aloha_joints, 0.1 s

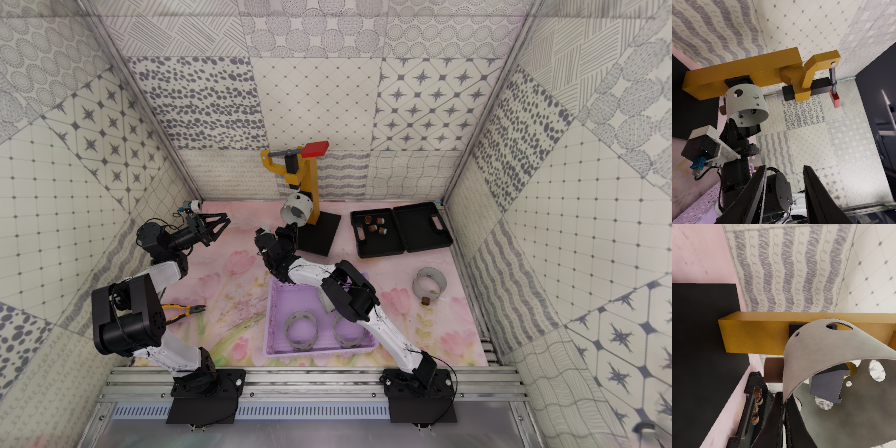R joints 54 144 111 18 68 -75, 483 90 143, 96 -25 -12, 11 -4 99, 2. L joints 20 94 49 57 76 -90, 399 284 280, 56 -82 7, -19 -5 98, 32. Camera -118 -60 895, 63 -1 -78, 0 -100 1
[0.357, 1.633, 0.855, 0.995, 1.330, -1.576, 0.35, 0.943, 2.520, 1.929, 0.322, 1.179, -1.310, 0.02]

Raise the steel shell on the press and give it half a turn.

[0.357, 1.633, 0.855, 0.995, 1.330, -1.576, 0.35, 0.939, 2.546, 1.901, 0.429, 1.179, -1.350, 0.00]
